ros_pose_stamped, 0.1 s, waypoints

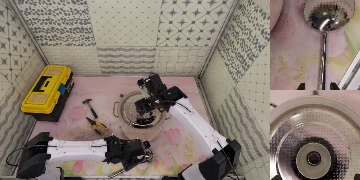R 313 -113 248, 45 28 -85, 52 -85 0, 91. L 99 -47 85, 16 -27 -95, -89 -46 -2, 32. Camera -117 -55 884, 63 -1 -77, 0 -100 1
right_pose: {position: {x: 0.3133, y: -0.1128, z: 0.2482}, orientation: {x: -0.925, y: -0.262, z: -0.266, w: 0.075}}
right_gripper: {position: 0.0906}
left_pose: {position: {x: 0.0985, y: -0.0470, z: 0.0850}, orientation: {x: 0.841, y: -0.517, z: 0.140, w: 0.074}}
left_gripper: {position: 0.0318}

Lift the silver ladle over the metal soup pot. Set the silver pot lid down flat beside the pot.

right_pose: {position: {x: 0.3133, y: -0.1128, z: 0.2502}, orientation: {x: -0.924, y: -0.262, z: -0.268, w: 0.076}}
left_pose: {position: {x: 0.0945, y: -0.0530, z: 0.0730}, orientation: {x: 0.836, y: -0.529, z: 0.128, w: 0.077}}
left_gripper: {position: 0.0314}
